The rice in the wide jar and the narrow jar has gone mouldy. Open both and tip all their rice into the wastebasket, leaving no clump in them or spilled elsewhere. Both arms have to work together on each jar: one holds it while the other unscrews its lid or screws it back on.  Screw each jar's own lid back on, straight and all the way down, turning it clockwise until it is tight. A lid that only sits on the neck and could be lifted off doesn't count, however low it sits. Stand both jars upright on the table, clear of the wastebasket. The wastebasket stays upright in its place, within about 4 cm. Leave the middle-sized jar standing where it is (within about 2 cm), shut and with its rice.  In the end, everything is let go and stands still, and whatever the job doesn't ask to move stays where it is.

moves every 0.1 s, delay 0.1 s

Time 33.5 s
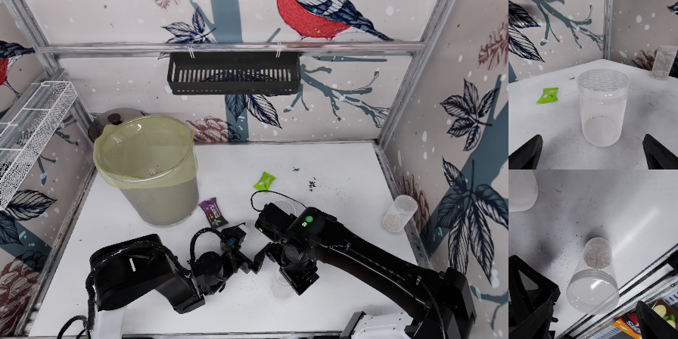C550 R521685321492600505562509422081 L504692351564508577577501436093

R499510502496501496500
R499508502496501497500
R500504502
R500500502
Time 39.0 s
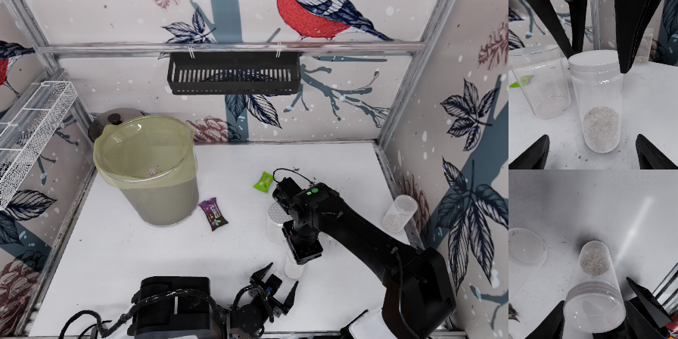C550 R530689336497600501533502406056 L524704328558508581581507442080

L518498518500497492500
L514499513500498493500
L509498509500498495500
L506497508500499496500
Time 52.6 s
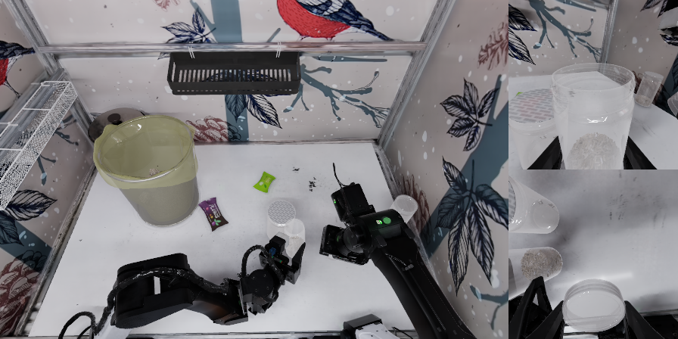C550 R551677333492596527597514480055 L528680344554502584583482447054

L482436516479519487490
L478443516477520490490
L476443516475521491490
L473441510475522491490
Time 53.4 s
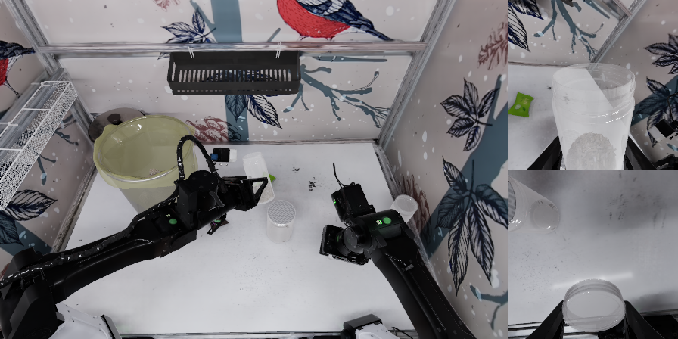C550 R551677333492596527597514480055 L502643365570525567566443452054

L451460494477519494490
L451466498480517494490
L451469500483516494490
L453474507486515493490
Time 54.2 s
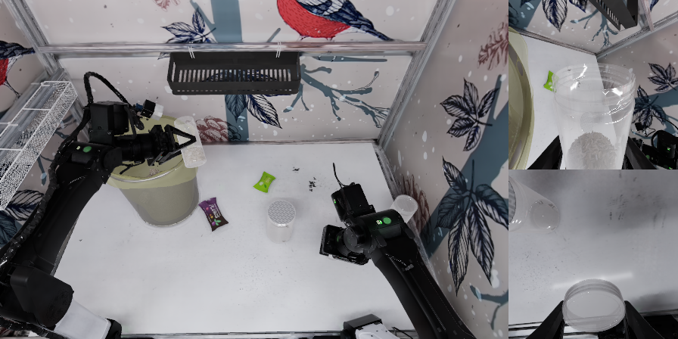C550 R551677333492596527597514480055 L459631383577542549556419481054

L470475501470497471490
L481475496464494468490
L488476494460492466490
L494477494457490466490
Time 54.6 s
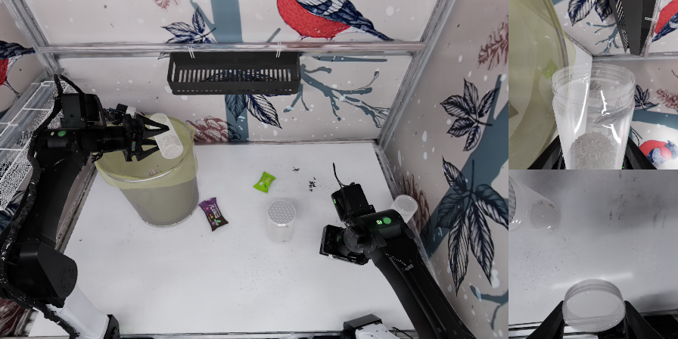C550 R551676333492596527597514480055 L444629388580538546535408517054

L496478494455489466490
L500479494454488466490
L502480494453488466490
L504481494455488468490
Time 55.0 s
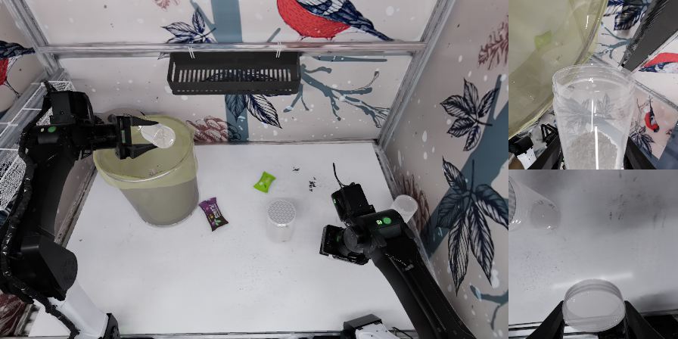C550 R551676333492596527597514480055 L440628389582535545500421562054

L505482495458489470490
L506483496472494479490
L507483496485498486490
L507484496495502491490
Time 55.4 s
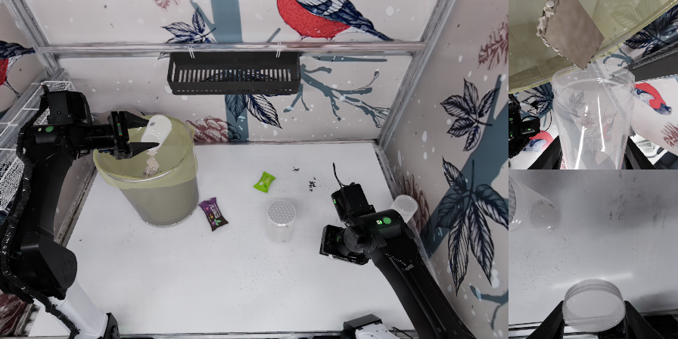C550 R551676333492596527597514480055 L439627389583533544474454585054

L507487495499503493490
L507487495502504495490
L507487496503504496490
L506488496504504497490
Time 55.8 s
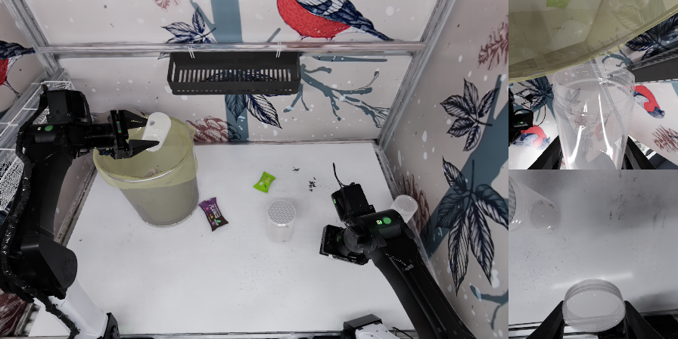C550 R551676333492596527597514480055 L439626388584532543470460587054

L505490497505503498490
L504492498504502499490
L503495499503501500490
L501497498
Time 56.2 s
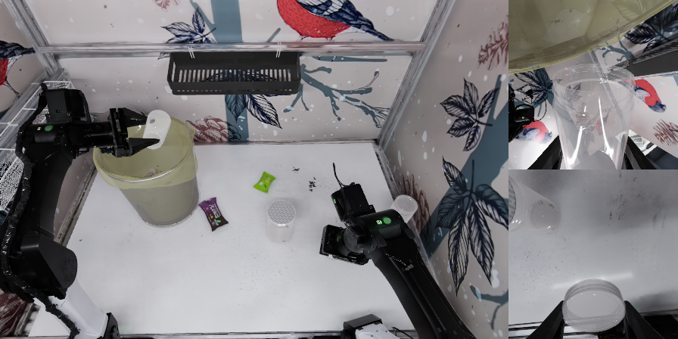C550 R551676333492596527597514480055 L440624388586529542471459587054

L500498498
L500499498
L500499498
L500499499
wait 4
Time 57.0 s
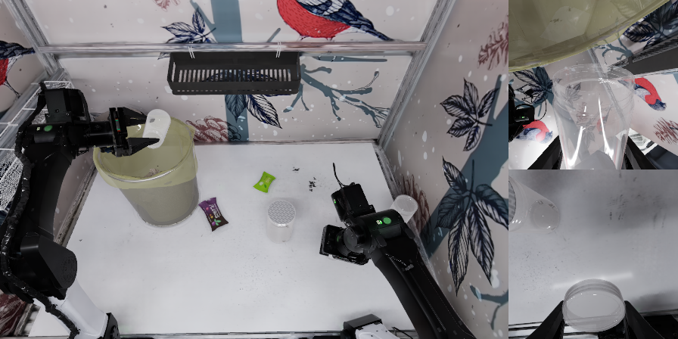C550 R551676333492596527597514480055 L440623388586528542472458586054

hold
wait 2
L505499500508500506490
L510497501517500512490
L518493501530500520490
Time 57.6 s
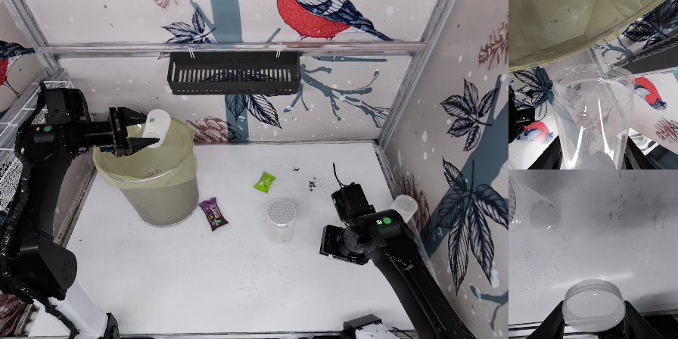C550 R551676333492596527597514480055 L441623388586529543473455585054

L523491503539500525490
L526489507546499528490
L526488511550497530490
L529489514551496529490
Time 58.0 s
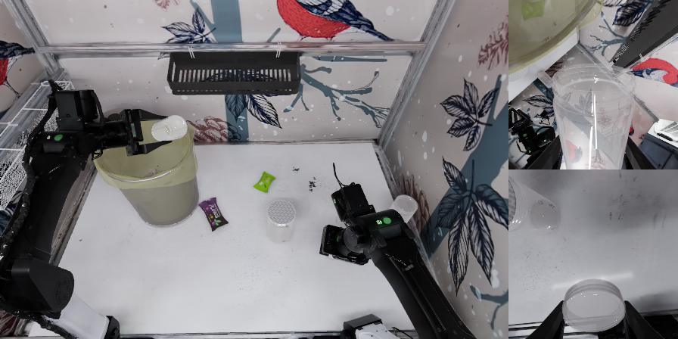C550 R551676333492596527597514480055 L451620384581531550489425565054

L532489514552494528490
L538491511551493525490
L542492508551493523490
L545494506550492519490
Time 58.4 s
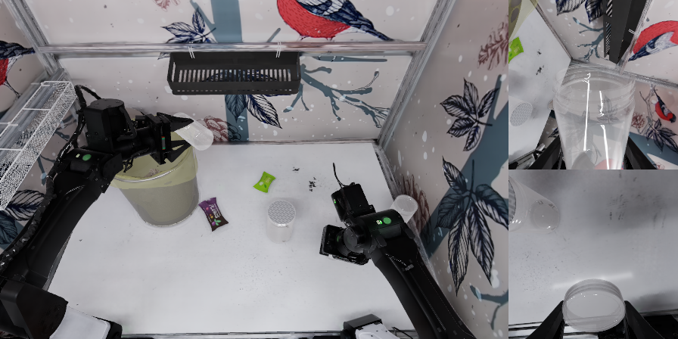C550 R551676333492596527597514480055 L466621382575527560513404526054

L546495505549491516490
L547499502548489514490
L547500499548488512490
L546504494546486510490
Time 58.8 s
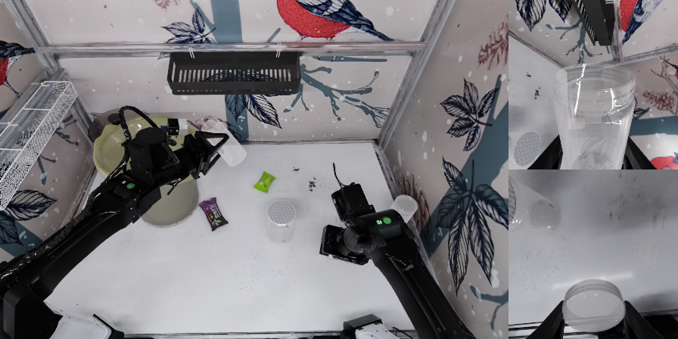C550 R551676333492596527597514480055 L486628378573515567531406487054

L545510493544485509490
L542521488540483508490
L538526483538482508490
L530529476535481508490
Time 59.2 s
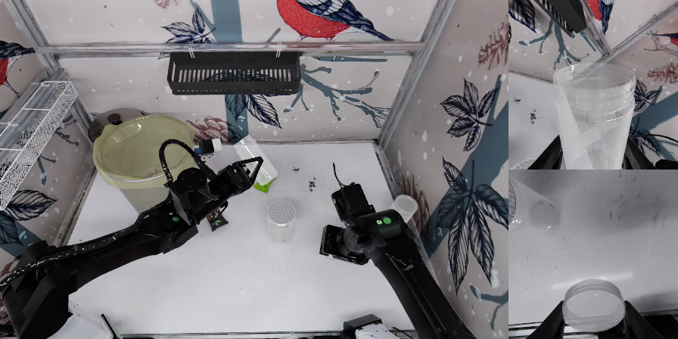C550 R551676333492596527597514480055 L505638370570498572543422455054

L525530471532481508490
L519534468527481509490
L516539467523481511490
L515547469518483514490
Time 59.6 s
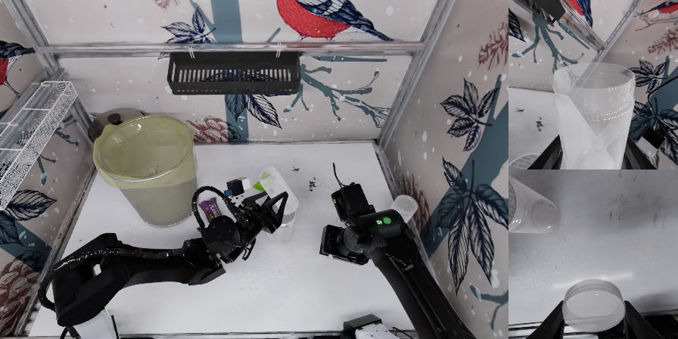C550 R551676333492596527597514480055 L519653357564486575557443441054

L514554472515484517490
L515561475512485521490
L516566477510486524490
L515568477509488525490
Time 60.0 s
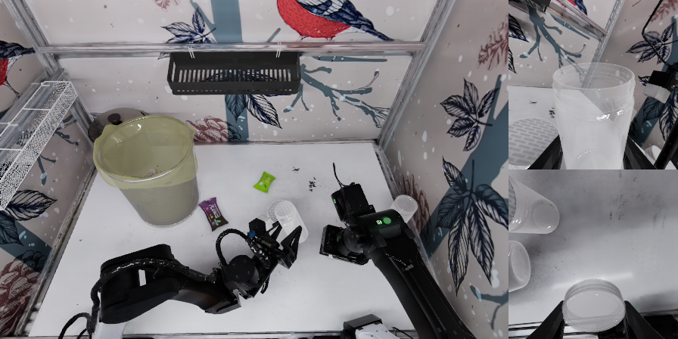C550 R551676333492596527597514480055 L527672345560488579571464440054

L514567477508489525490
L508561483507491523490
L502557488506492520490
R492500502499496499490 L497543497504494514490
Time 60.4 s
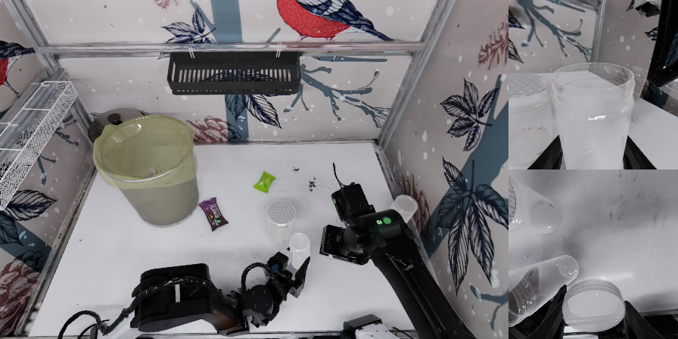C550 R551676333492596527597514480055 L533692335559498581580487442054

R484501504497492499490 L495532502502495510490
R470504507494486498490 L495523504501496506490
R460507508492482497490 L495520504501496505490
R457511506491481496490 L496520503501497504490
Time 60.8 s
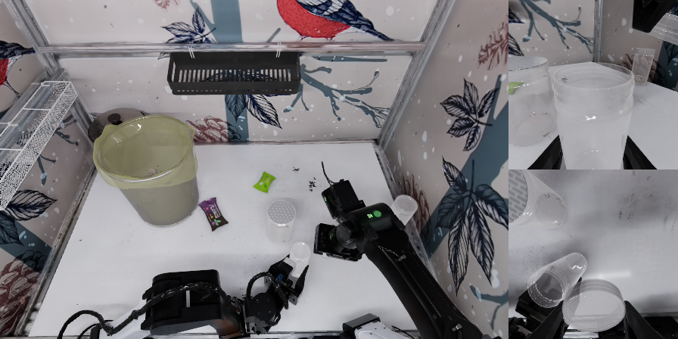C550 R545677335491597523599512489055 L533700334557501582582496443054

R458514504491482495490 L496517503501497504490
R468514503492486496490 L497512504501497502490
R476513502493490496490 L497510503501497502490
R488507501496495497490 L497510503501497502490
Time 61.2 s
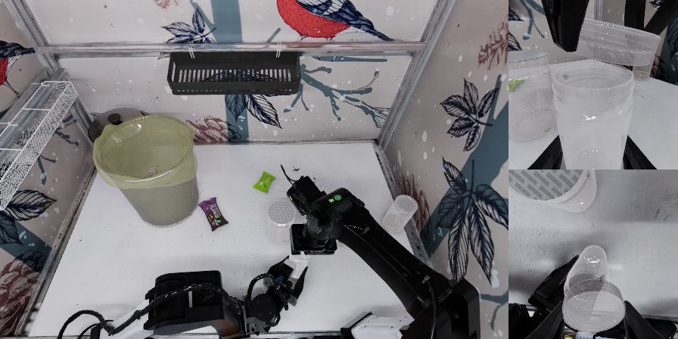C550 R533682336493599510600507506055 L532702334557503582582498443054

R493503500498497499490 L497510503501497502490
R497500500 L497509503
R497500500 L498505502
R497500500 L499502501
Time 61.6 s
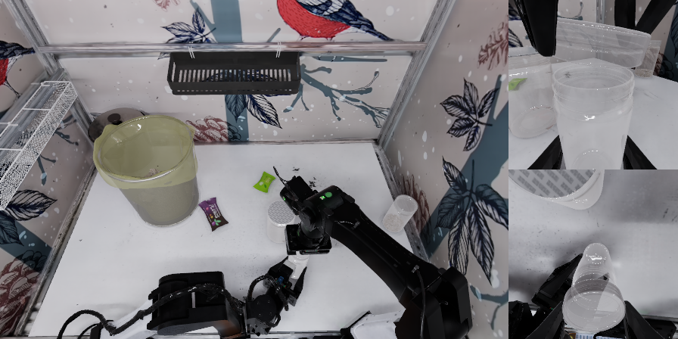C550 R531683336494600508600506508055 L532704335555502583584499445054

R498500500 L499502500
R498500500 L499502500
L500502500
L500502500
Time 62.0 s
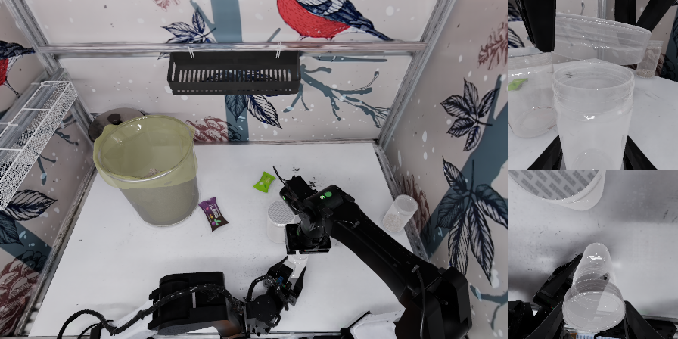C550 R531683336494599508600506508055 L532704335554502584584499446054

L500502500
L500502500
L500502500
L500502500
hold
L500502500
R502503499499500499490 L500502499
R503506499498501498490 L500502499
R502510500496501497490
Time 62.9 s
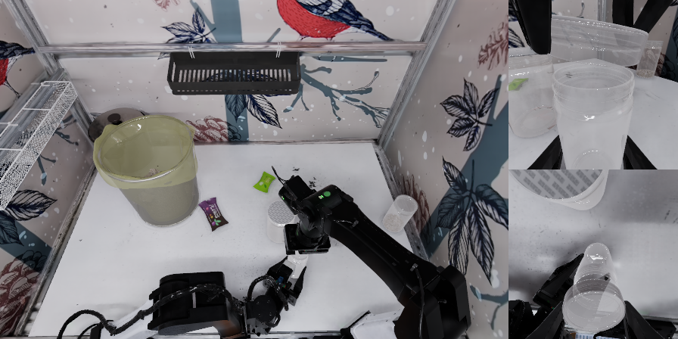C550 R531683336494600507599506509055 L532704335554502584584499446054

R502513499495501496490
R502513499495501496490
R502511500495501497490
R502509500497501498490
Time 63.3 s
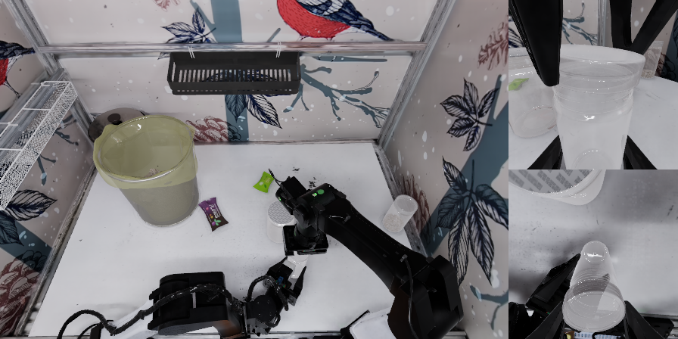C550 R531687336497600502600502509055 L532704335554502584584499446054

R501508500497501498490
R501505500
R501505500
R501505500499501499514
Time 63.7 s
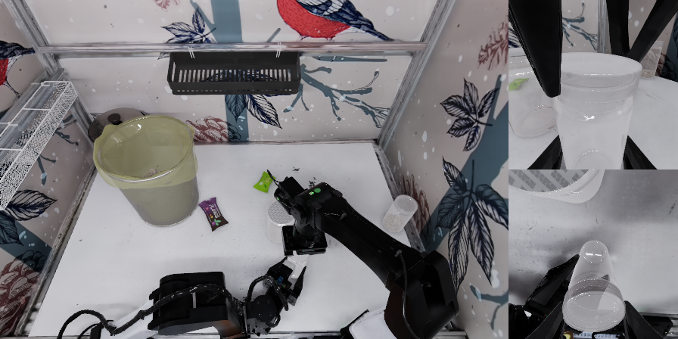C550 R531688336499600500600501509055 L532704335554502584584499446054

R501505500499501499508
R501505500499501499505
R502504500
R502502499
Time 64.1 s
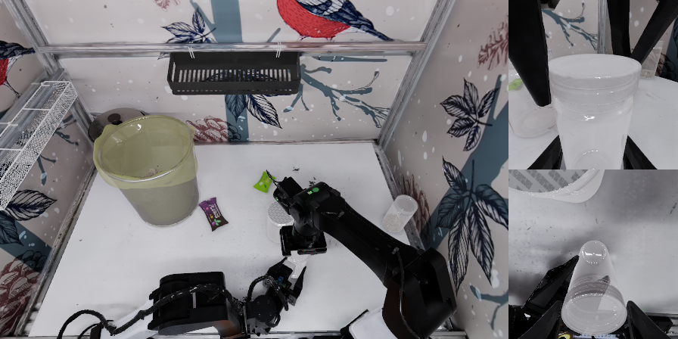C550 R531689336499600499600501509062 L532704335554502584584499446054

R502502499
R502502498
R502501499
hold
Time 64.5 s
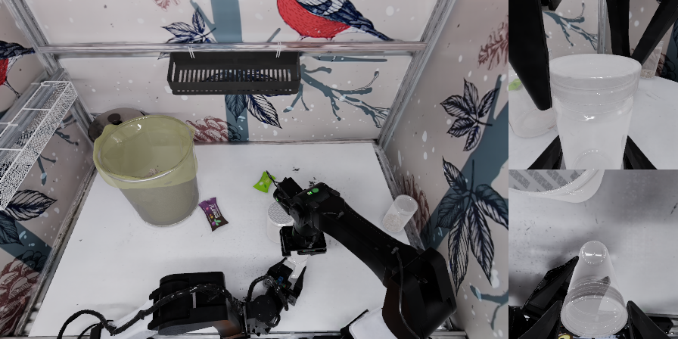C550 R531689336499600499600501509062 L532704335554502584584499446054

hold
hold
R501498500501508501500
R501497501501516501500
R500496501501521502500
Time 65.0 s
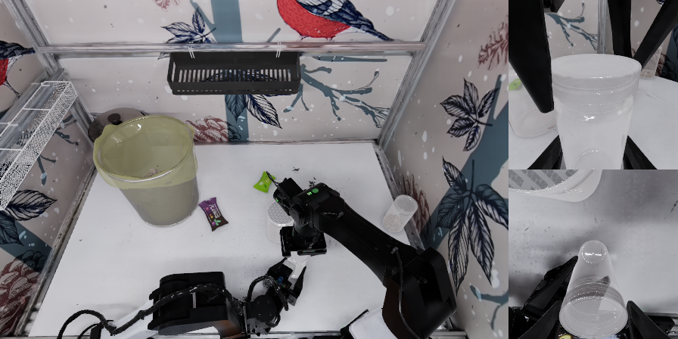C550 R531689336500600499600500506062 L532704335554502584584499446054

R500495501502522502500
R500495501502516502478
R500495501502510501478
R500497501501505501485
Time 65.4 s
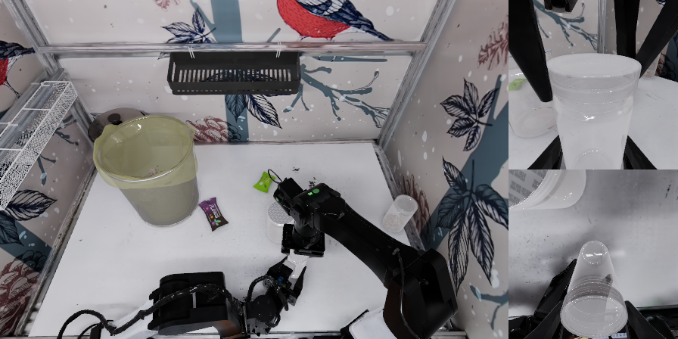C550 R531689336499600500599501488056 L532704335554502584584499446054

R500497501501503501485
R500497501501502501486
R500497501
R500497501
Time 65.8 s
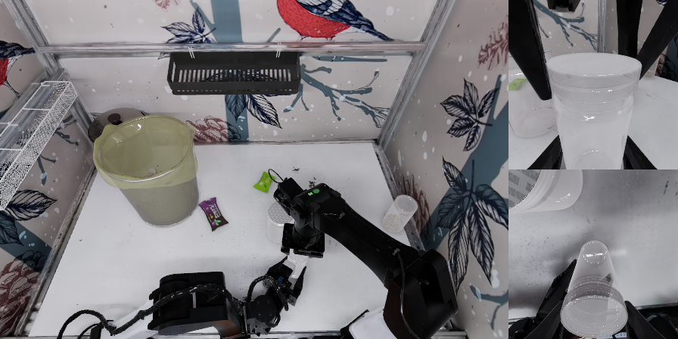C550 R531689336498600500599502485056 L532704335554502584584499446054

R500501501499497499490
R500506501498494498490
R500507501497487498490
R500507501497481498490
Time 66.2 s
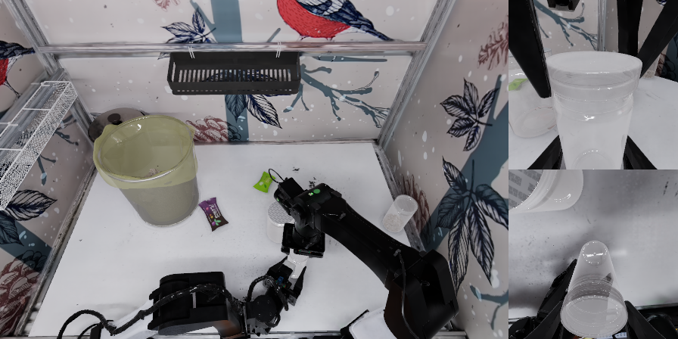C550 R531689336498600500599502486056 L532704335554502584584499446054

R500506501498477498490
R500505501498475498490
R500504501499475498490
R500503501499476499490
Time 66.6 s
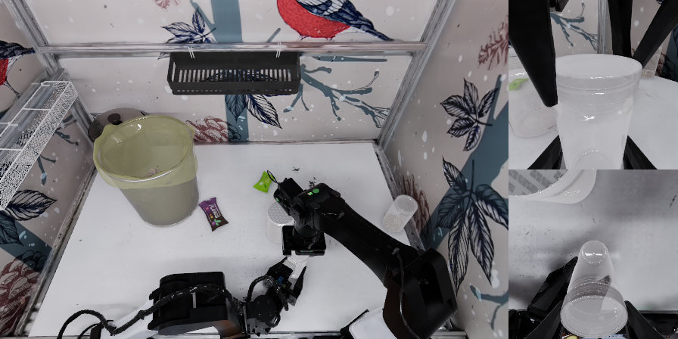C550 R531689336499600499600501504056 L532704335554502584584499446054

R500503501499482499490
R500503501499488499490
R500503501499492499490
R500503501499494499490
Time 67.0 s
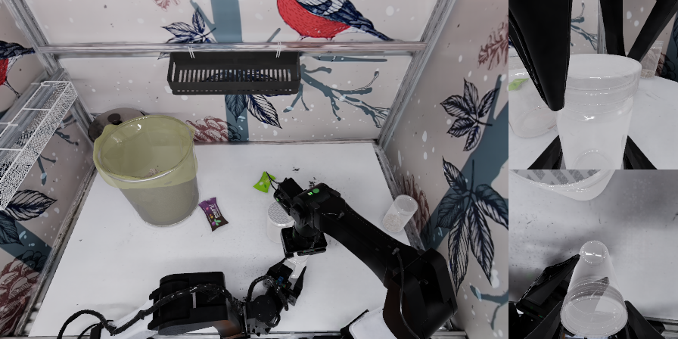C550 R531689336499600499598501518056 L532704335554502584584499446054

R500503501499495499490
R500503501499496499490
R500503501499497499490
R500503501
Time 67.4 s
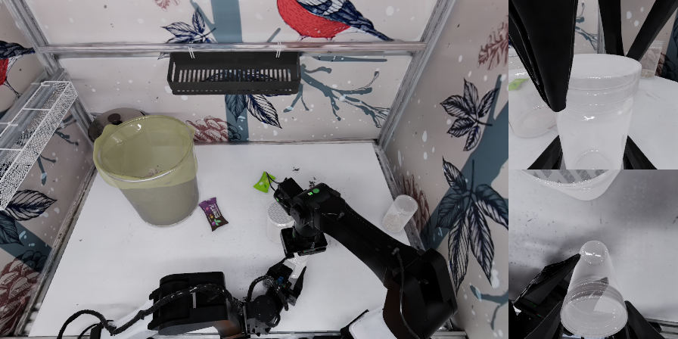C550 R531689336499600499598501521056 L532704335554502584584499446054

R500503501
R500503501
R500503501
R500503501
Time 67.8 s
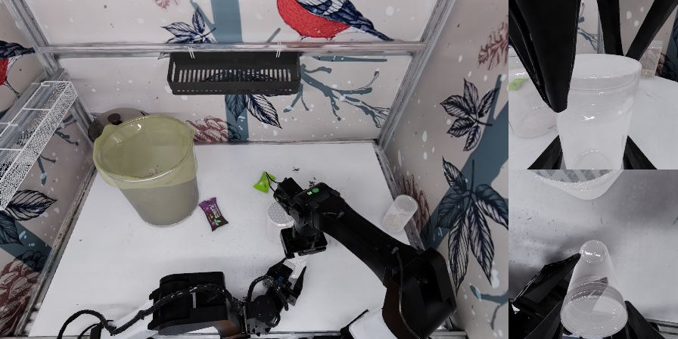C550 R531689336500600499597501523056 L532704335554502584584499446054

R500503501
R500504501499508499490
R500505500498515499490
R500507500498525498490
R500509500497534498490
R500510500497539498490
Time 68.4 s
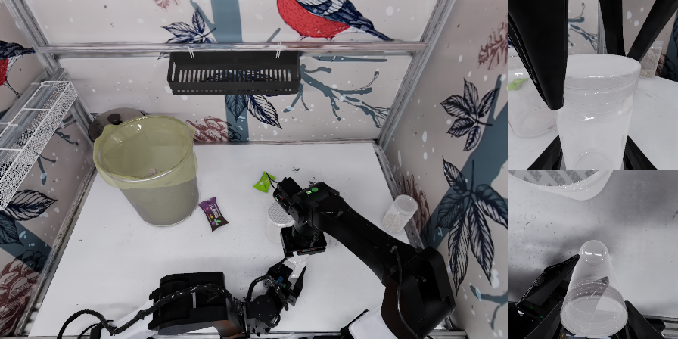C550 R531689336500600498599500513056 L532704335554502584584499446054

R500511500497542497490
R501511500498544497490
R501510500498545497490
R501511500498546497490
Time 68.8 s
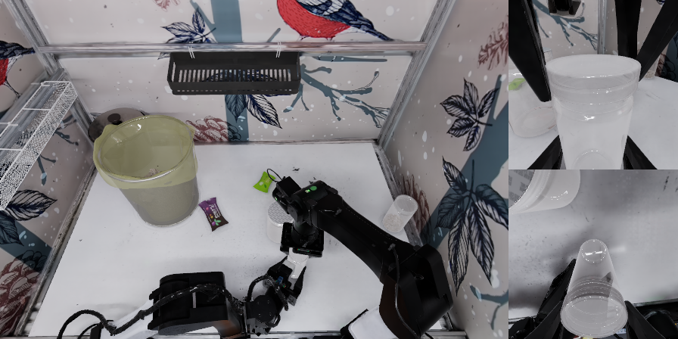C550 R531689336499600497598500479056 L532704335554502584584499446054

R502510500498546497490
R502510500498546497490
R502510500498546497490
R502510499499546497490
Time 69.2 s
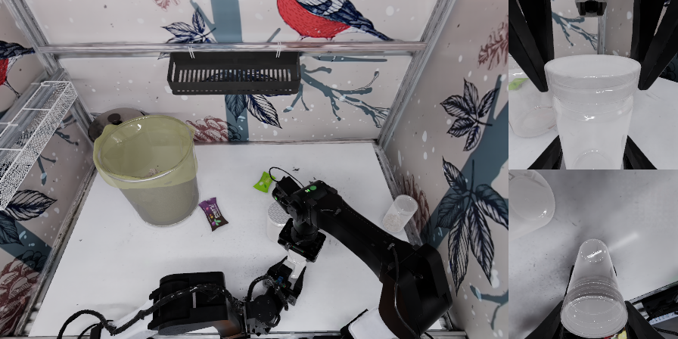C550 R530689336499600497583499444056 L532704335554502584584499446054

R502509499499546497490
R503508499499545498490
R503505499500543498490
R503502500501539499490
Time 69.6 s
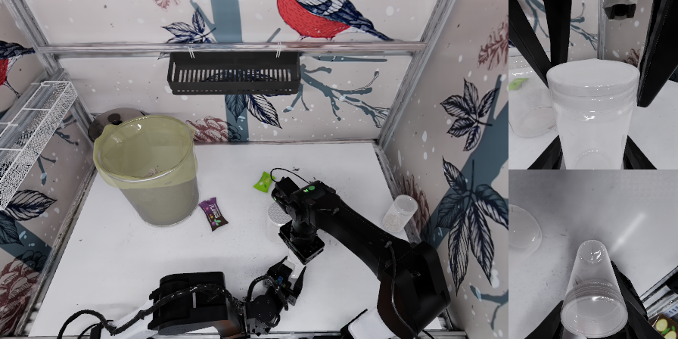C550 R531690336499600496555498416056 L532704335554502584584499446054

R503500500501537499490
R503500500501528499490
R503501500501519500490
R503501500502512500490
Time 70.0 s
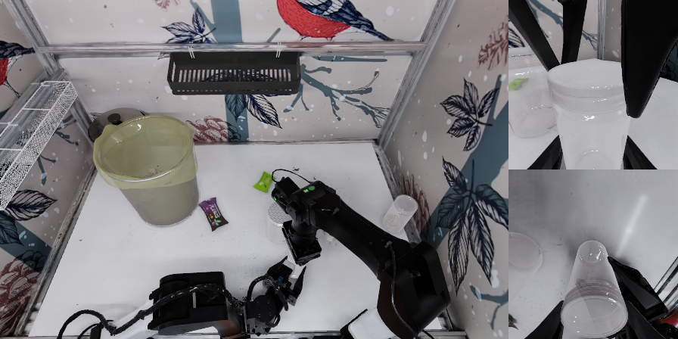C550 R531690336498600497529497404056 L532704335554502584584499446054

R503501500502508500490
R503501500501506499490
R503501499501505499490
R503501499501504499490
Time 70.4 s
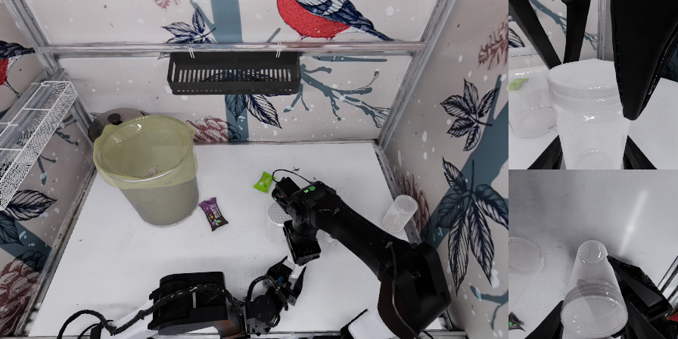C550 R531690336498600497524498403056 L532704335554502584584499446054

R503501499501503499490
R503500500
R503500500
R503500500
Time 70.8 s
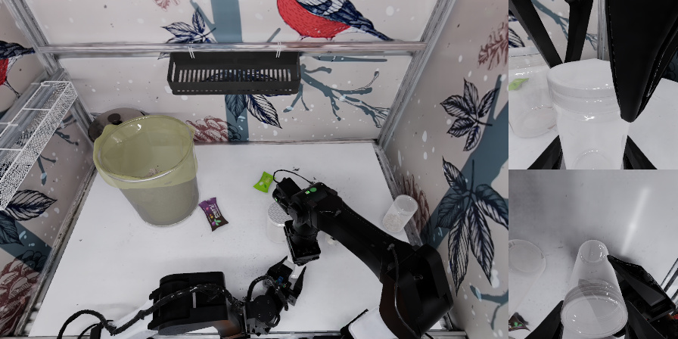C550 R530690336497600499520499402056 L532704335554502584584499446054

R503500500
R503500500
R503500500500499499514
R503500500500499499508
R502501500500499499505
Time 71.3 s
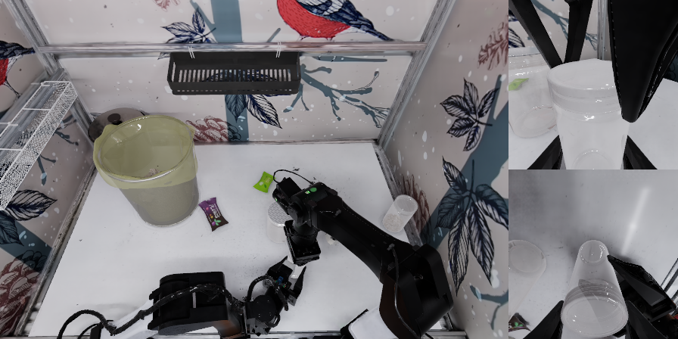C550 R531691337498600499520499402062 L532704335554502584584499446054

R497499498
R495498498
R495498498
R495498498
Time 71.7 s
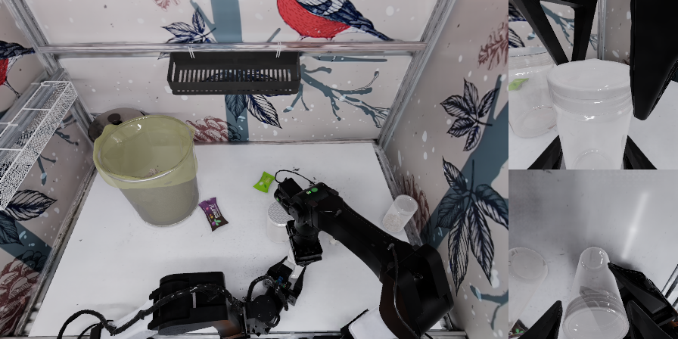C550 R533691337500600500519500402063 L532704335554502584584499446054

R495495498500480502500
R495491497502461503500
R496492498502441502500
R496492498502428502500
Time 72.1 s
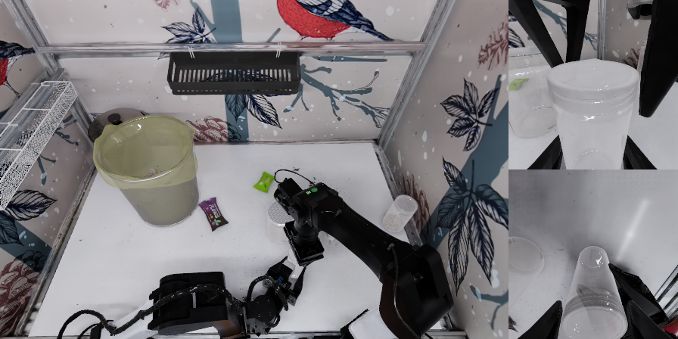C550 R532691337500600499538499408063 L532704335554502584584499446054

R497493498501420501500
R497494498501416501500
R497494499501421501500
R497494499501427501500
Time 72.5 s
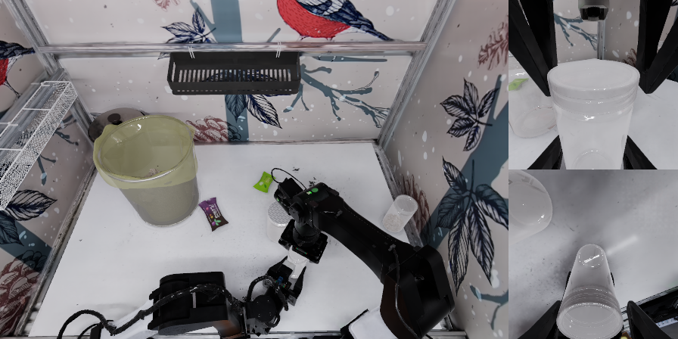C550 R532691337500600498590499457063 L532704335554502584584499446054

R497494500502444501500
R498494501502458501500
R498494501502474501477
R498494501502484501477
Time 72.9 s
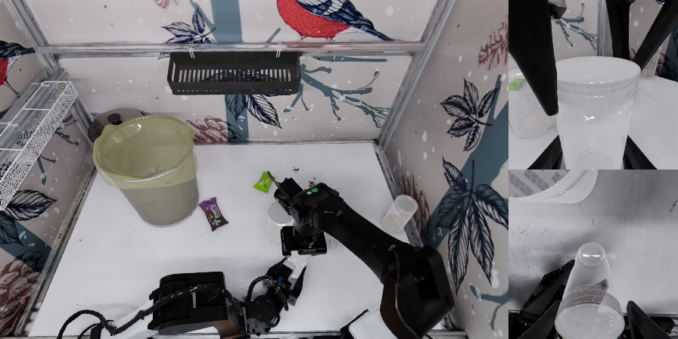C550 R531691337500600498600500509060 L532704335554502584584499446054

R501495501502492500486
R501495501502495500486
R501495501502497500486
R501495501
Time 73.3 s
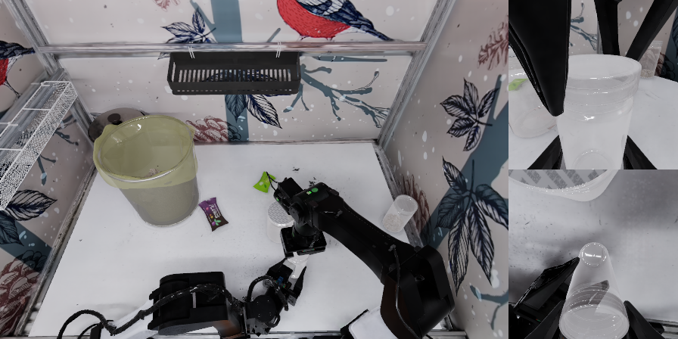C550 R531690336499600498598501519056 L532704335555502584584499445054

R501495501
R501498500501504500490
R500500500500508499490
R500502500499518499490
